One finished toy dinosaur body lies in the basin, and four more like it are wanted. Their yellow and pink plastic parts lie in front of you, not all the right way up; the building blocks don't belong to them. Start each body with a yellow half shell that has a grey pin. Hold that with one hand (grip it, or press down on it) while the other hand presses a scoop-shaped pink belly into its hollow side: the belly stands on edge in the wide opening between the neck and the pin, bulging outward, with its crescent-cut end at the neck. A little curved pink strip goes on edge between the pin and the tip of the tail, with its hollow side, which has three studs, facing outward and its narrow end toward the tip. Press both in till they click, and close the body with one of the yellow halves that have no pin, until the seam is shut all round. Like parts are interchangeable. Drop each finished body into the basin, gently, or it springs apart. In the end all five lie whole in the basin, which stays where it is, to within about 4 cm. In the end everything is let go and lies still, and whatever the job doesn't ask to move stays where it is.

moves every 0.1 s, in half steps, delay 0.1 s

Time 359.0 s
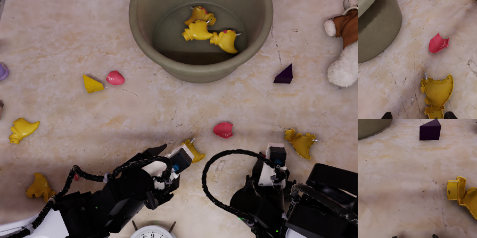C567 R543706314513538591599497487031 L488685307550553568559537428046

L502536510507496486500
L503526514505496488500
L501522514506496490500
L501512514506496490500
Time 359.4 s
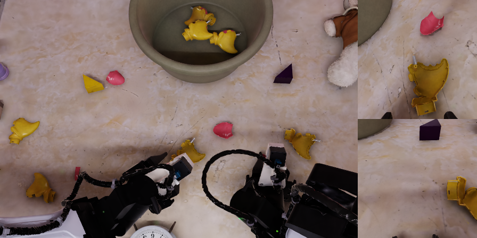C567 R543706314513538591599497487031 L488696307548556567558537427046

L499508511504498493500
L500492508506498490500
L500484508507498488500
L501484506507500488500
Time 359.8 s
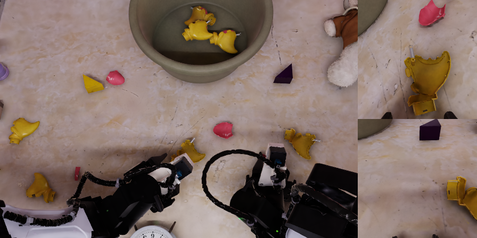C567 R543706314513538591599497487031 L487700308547558567558537428046

L501486504506500490500
L499488504506500490500
L499486504506500490500
L501488504504500491500
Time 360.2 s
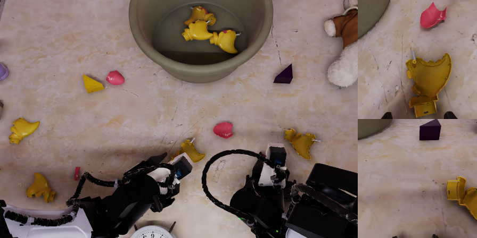C567 R543706314513538591599497487031 L487699308547556568559537428046

L505486503504500493500
L507488502503500495500
L502492501
L502496500
